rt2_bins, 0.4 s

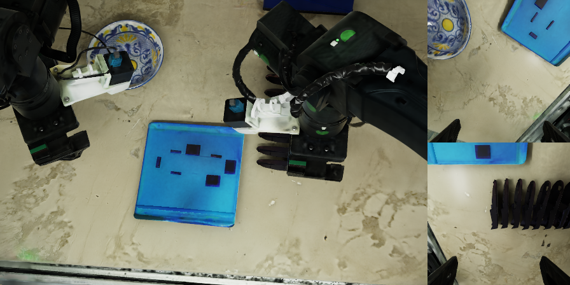R 244 -98 129, 1 -2 -100, 99 -11 1, 92. L 262 239 148, 0 0 -100, -91 -42 0, 91. Camera 3 2 860, 31 4 -95, 1 -100 -4

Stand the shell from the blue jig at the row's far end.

1 128 128 128 128 128 128 1 128 128 128 128 128 128 0
